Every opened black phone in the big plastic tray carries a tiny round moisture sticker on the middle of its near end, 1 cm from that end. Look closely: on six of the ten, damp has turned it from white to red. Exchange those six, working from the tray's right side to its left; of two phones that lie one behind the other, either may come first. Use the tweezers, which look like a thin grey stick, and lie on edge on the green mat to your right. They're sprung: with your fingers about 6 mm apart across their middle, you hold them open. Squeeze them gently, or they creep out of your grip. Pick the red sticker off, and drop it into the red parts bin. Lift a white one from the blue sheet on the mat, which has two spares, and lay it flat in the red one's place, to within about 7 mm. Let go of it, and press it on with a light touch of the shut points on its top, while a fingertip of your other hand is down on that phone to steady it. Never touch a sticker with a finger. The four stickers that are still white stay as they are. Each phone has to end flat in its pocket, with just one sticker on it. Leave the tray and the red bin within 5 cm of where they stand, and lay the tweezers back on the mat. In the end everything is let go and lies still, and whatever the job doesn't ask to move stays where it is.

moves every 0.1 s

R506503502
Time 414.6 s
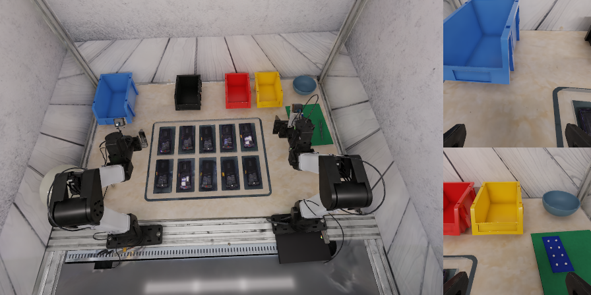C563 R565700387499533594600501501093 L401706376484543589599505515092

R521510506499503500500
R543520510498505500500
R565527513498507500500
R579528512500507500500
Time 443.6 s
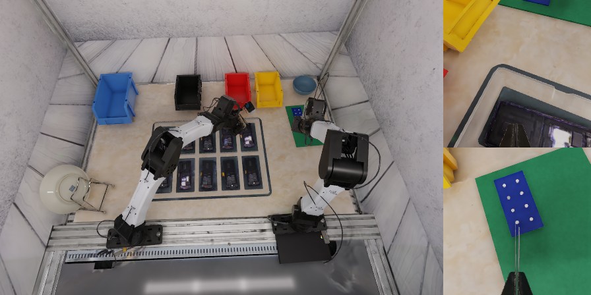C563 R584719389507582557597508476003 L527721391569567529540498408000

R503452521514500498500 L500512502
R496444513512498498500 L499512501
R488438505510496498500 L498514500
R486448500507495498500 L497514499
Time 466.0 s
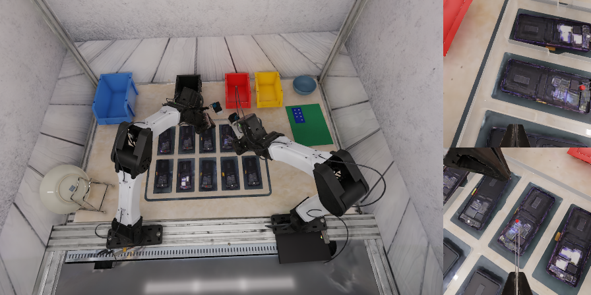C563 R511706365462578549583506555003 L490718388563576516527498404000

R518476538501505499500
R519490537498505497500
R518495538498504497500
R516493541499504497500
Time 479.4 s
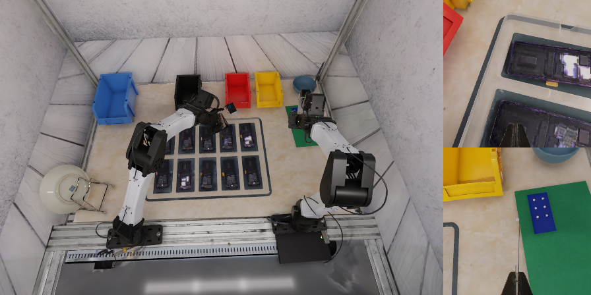C563 R574702386502577563600503493003 L505721390564575518527500404000

R467492483500489499500 L500523499497499502500
R468492483501489499500 L499522499497499502500
R466493482501488499500 L499523499497499502500
R457495477500486498500 L499523498497499502500
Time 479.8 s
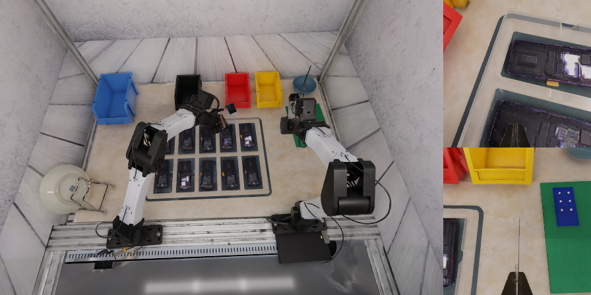C563 R562702379493578562600503507003 L505722390564574518527500404000

R467492483501489499500 L499522498497499502500
R469493483501490499500 L499522498497499502500
R468494482500489499500 L499521499497499502500
R460495478500487499500 L499520499497499502500
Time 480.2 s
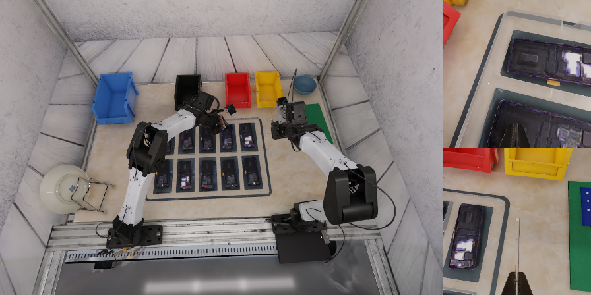C563 R551701374486579560598503519003 L505724390564575518527500404000

R469494483500490499500 L499518498497499502500
R471495483500490499500 L499511499
R469495482500490498500 L500503500
R460495479500487498500 L499502500
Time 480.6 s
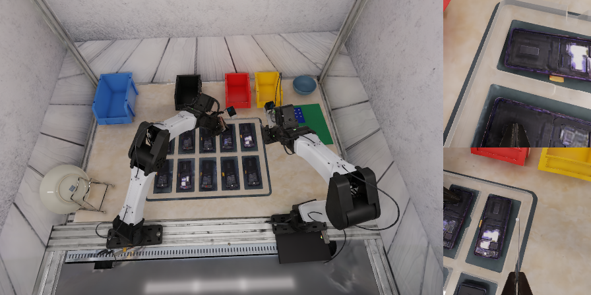C563 R540702369479580556595503532003 L505727390564575516528498404000

R471495482501491499500 L499502500
R474495483501492499500
R472496483501492499500 L499502500
R463495481501489499500 L500502500
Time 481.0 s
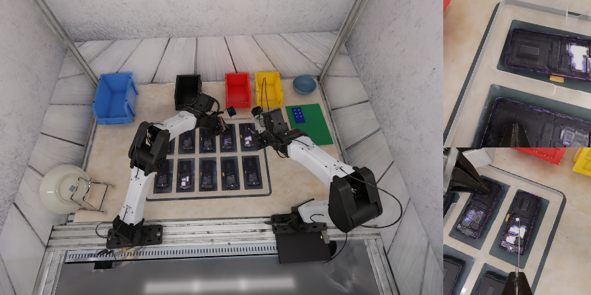C563 R529702364473581552590502544003 L505727390564575517528498404000

R472495485501492499500
R474500487500493499500
R471504488500492499500
R464507487500490499500
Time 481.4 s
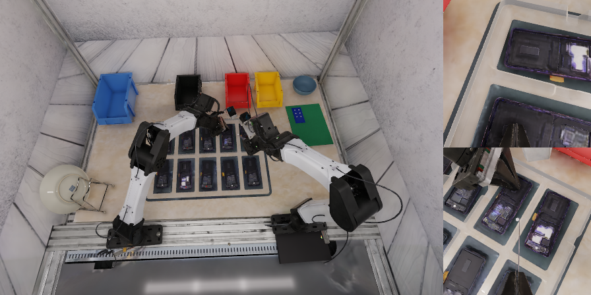C563 R520704358468582547584502554003 L505727390563576517528498404000

R473504491501493500500
R481506498502495501500
R486509502503497502500
R486514501503496501500
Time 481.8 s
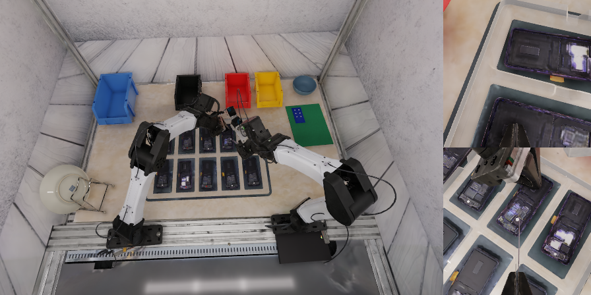C563 R514708357465583544581502559003 L505727390563576517528498404000

R487515498502496500500
R488507500503496501500
R490503502504497502500
R493503502504498502500
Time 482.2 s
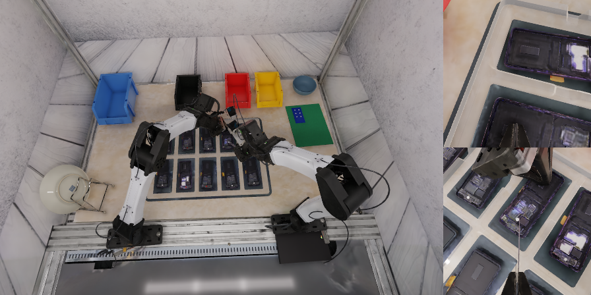C563 R513712356465583543580502560003 L505727390563576517528498404000

R494505500503498501500
R494506500
R494506500
R494506500
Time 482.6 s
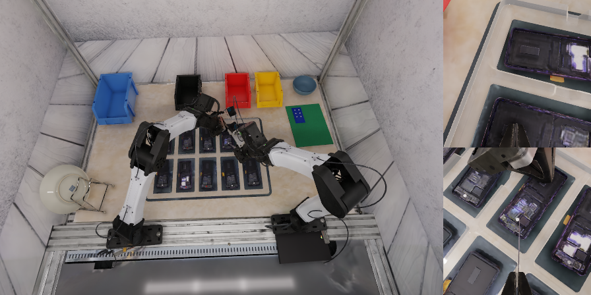C563 R512715357465583544580502560003 L505727390563576517528498404000

R494504500
R494500500
R494498500
R495497499
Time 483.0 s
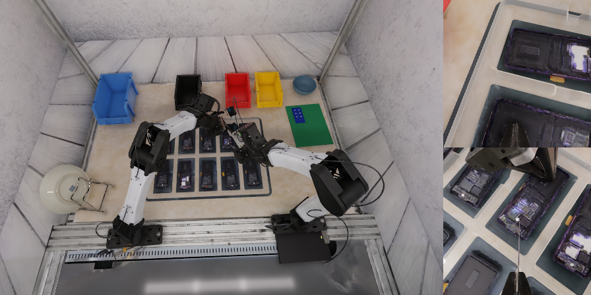C563 R512716357464582544580502560003 L505727390563576517528498404000

R495497499
R496498498
R497498499
R498498500
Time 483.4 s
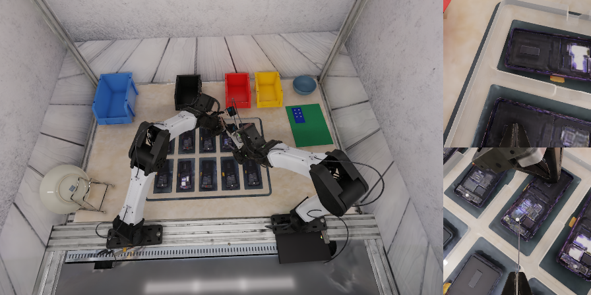C563 R511716356463582544579502562003 L505727390563576517528498404000

R499497501
R500497501
R500498501
R500498501
R500498501
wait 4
R501501499499501500500
R502503497
R503506496498501500500
R504508495497502499500
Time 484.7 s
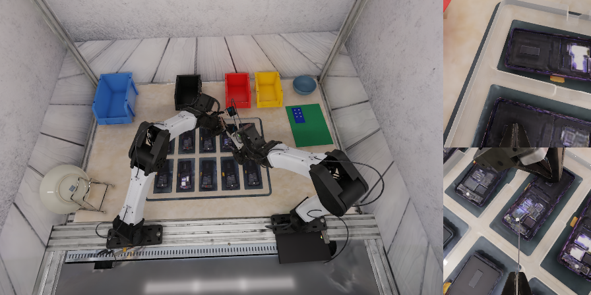C563 R511717356463582544578502562003 L505727390563576517528498404000

R504508495497502499500
R503507496497502500500
R503506497497502500500
R503505497
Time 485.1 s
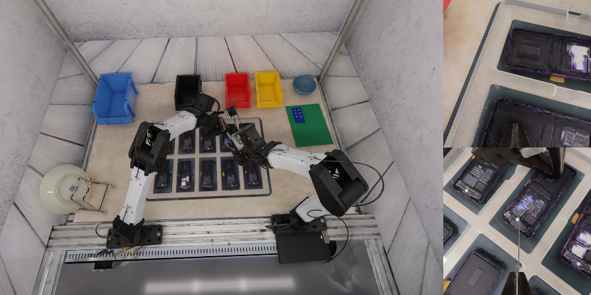C563 R511718355464583543579502562003 L505727390563576517528498404000

R502505498
R503505498
R503505498
R502505498
R502504499
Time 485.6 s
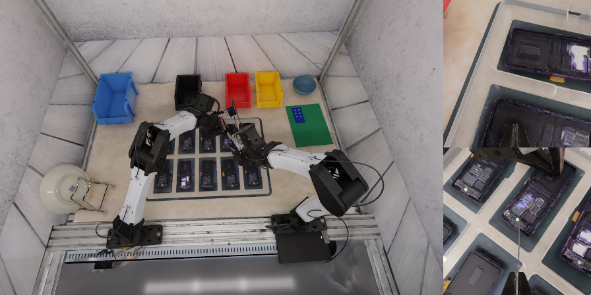C563 R512718355464583543579503561003 L505727390563576517528498404000

R502503499
R502503499
R501503499
R501502500
R501502500
R501502500
hold
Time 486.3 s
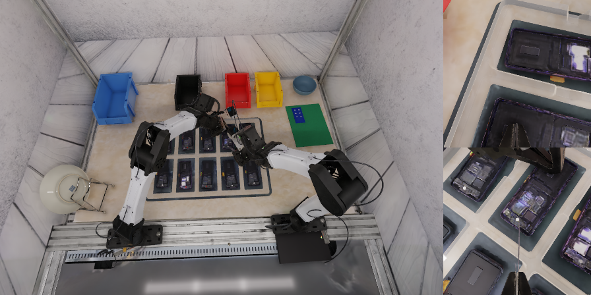C563 R512719355464583542580503560003 L505727390563576517528498404000

hold
hold
R500500500500500500496
R500499501
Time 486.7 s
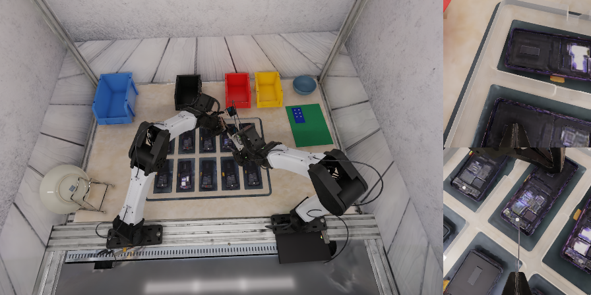C563 R512719355464583542580503560003 L505727390563576517528498404000

R500499501500500500505
R500499501500500500506
R497492503502500502505
R496486506504500503500
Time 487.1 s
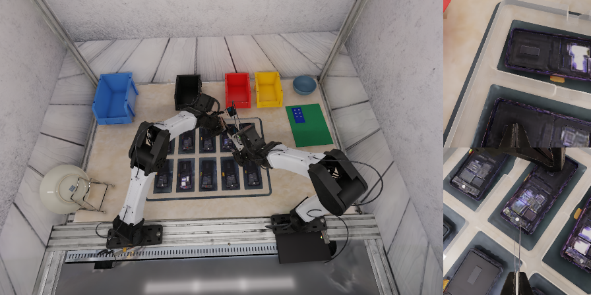C563 R512719355465584542580503560005 L505727390563576517528498404000

R495486506504500503500
R496486505504500503500
R496486505504500503500
R496486506504500503500
R496486506504500503500
R496486505504500503500
R496487505504500503500
R496490505503500502500
R497494504
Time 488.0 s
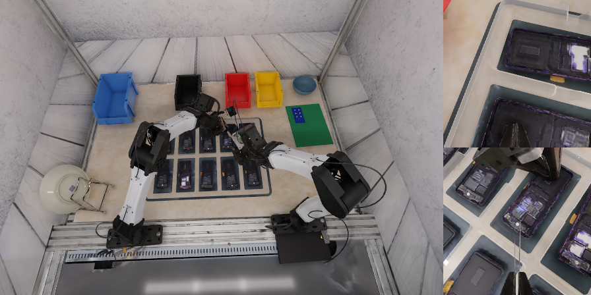C563 R511716355463582544580503561005 L505727390563576517528498404000

R498497503
hold
hold
hold
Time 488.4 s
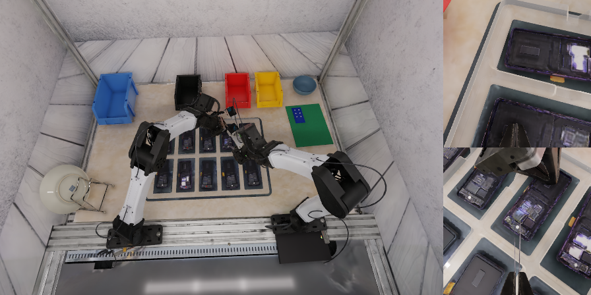C563 R511715356463581545580503561005 L505727390563576517528498404000

R500500500500500500495
R500500501500500500495
R500500501500500500505
R500500500500500500505
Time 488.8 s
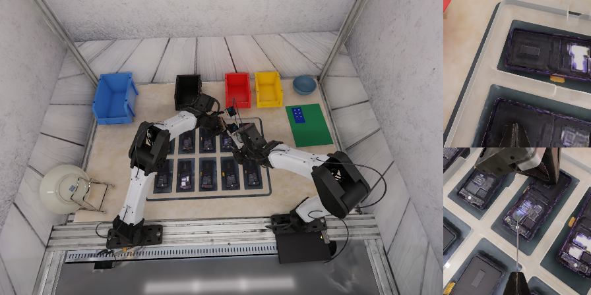C563 R511715356463581545579503561001 L505727390563576517528498404000

R501503498499500499500
R502506497
R503508496498499498500
R504511495498499497500
R505514493497499497500
R506515492497498496500
R506515493497499496500
R506515492496499496500
R506515492496499497500
R506515492496499497500
R505515492496499497500
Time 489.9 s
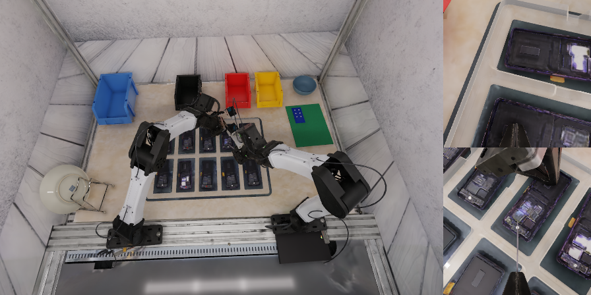C563 R511715356462581545579503561002 L505727390563576517528498404000

R505515492496499497500
R505513493497499497500
R503509495
R502504498
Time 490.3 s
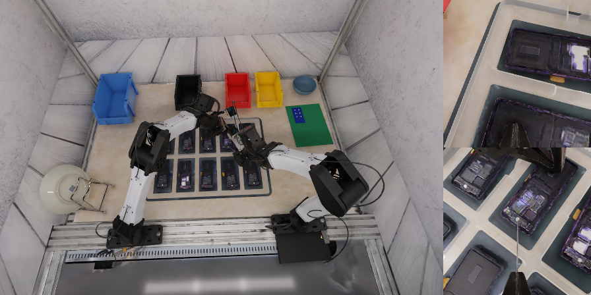C563 R512718354464583542579502561002 L505727390563576517528498404000

R501502499
R501502499
R501502499
R501502499
R501501499
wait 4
R498496502501500501500 L502486504503500498500
R496491504502500502500 L506472509507500496500
R496489506503500502500 L507466511508500495500
R493481509505500504500 L507455512510500494500
R491473512507500505500 L508443513512500493500
R489463508507499505506 L508432514514500492500
R488453504507498505506 L508420514516500490500
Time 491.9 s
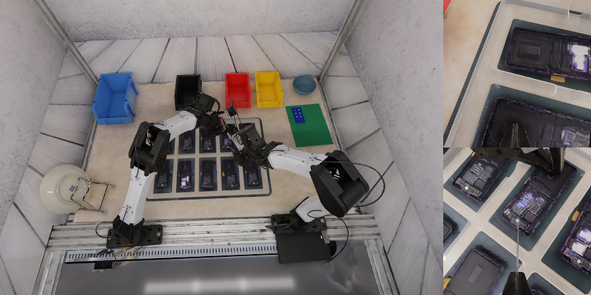C563 R512716355464583543579502562004 L505727390562576517528499404000

R489457503507498505500 L509421514515500490500
R491467503505499504500 L510423514515501489500
R488475488503494502500 L502425503513501490500
R484475475502490501500 L493424492511501491500
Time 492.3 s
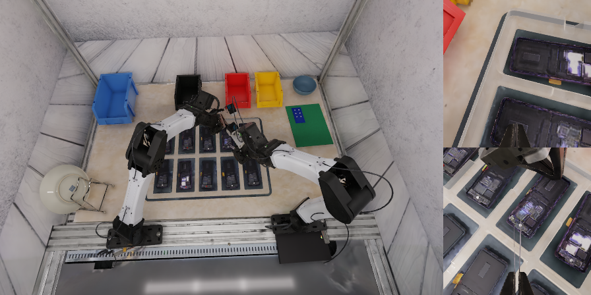C563 R510711353462582543577502564005 L504722389562576520529501404000

R483474479503491502500 L494427492511501491500
R488476489503495503500 L500430500512502490500
R490481489502495502500 L497439496512502491500
R486482481502493501500 L487450485509502493500
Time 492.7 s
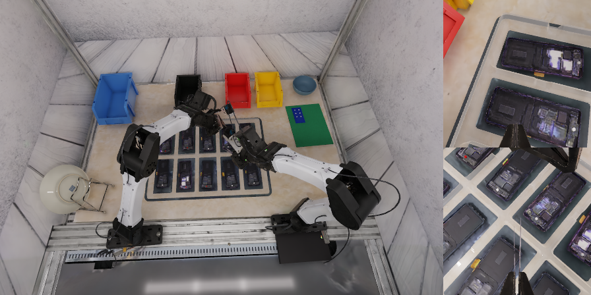C563 R508709347460583540572502569005 L501717384562576519529500404000

R482479476503490502500 L481450477508502493500
R481477473503490503500 L480444480510502492500
R483480474502490502500 L480444482512502491500
R484483473502491501500 L480448482512502492500
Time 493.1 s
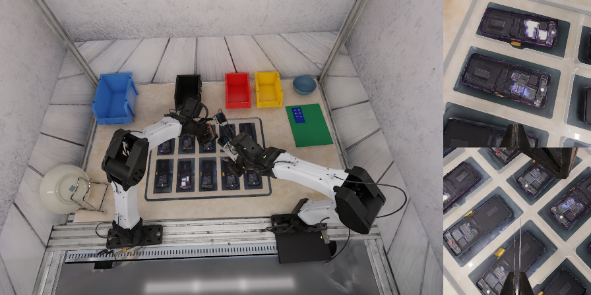C563 R503706337456583535564502577005 L491716372559579516530496405000

R484485472501491501500 L481453480511503492500
R484485472502491502500 L481455481511503492500
R485484474502492502500 L482456481511503492500
R484487474502492502500 L481458480510503492500
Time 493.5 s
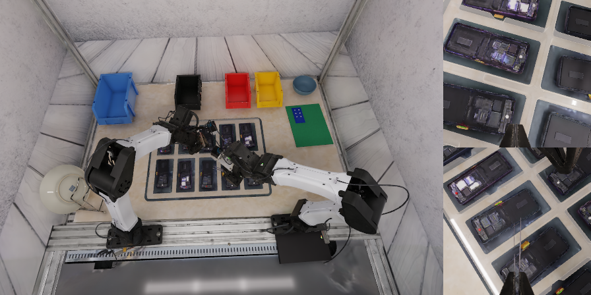C563 R499706327453584528553502585005 L482715361557581514530495405000

R485491474501493502500 L481460478510503492500
R485492476501493502500 L481463477509503492500
R486497480501494502500 L482467476508504492500
R487502483501494502500 L483471477508504492500
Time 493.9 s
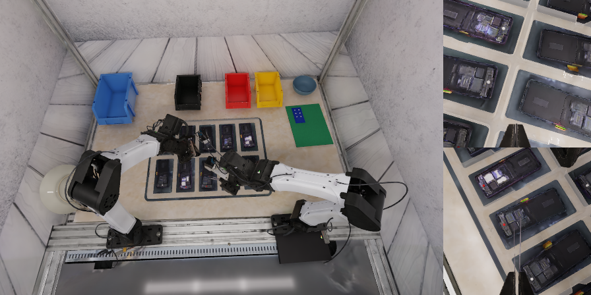C563 R495707319452585522544502590005 L473715351556582513531494405000

R488506486501495501500 L485474479508504493500
R489509492501496502500 L489479484508504493500
R489507497501497503500 L495481491508504492500
R490505500502498504500 L498483495509503492500
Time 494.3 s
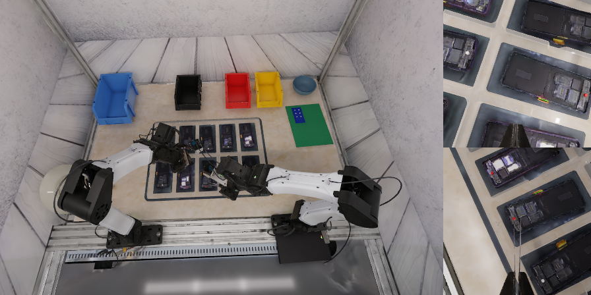C563 R495712316454587519541502591005 L467719343554584510531491405000

R489502501502497504500 L501481499509503491500
R489498502502498505500 L505475505511503490500
R489497501502498505500 L509473512513503489500
R490497501502498505500 L511474513513503489500
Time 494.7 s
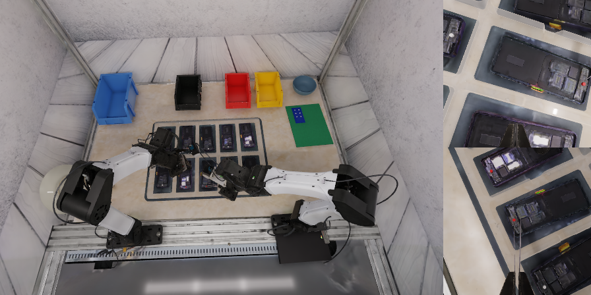C563 R494714316453586519540501592005 L465722340553585508531490405000

R491498501502499504500 L511476513513503490500
R491499501501499504500 L511477513512503490500
R491499501501499504500 L511479513512503490500
R492498500501499504500 L511480513512503490500
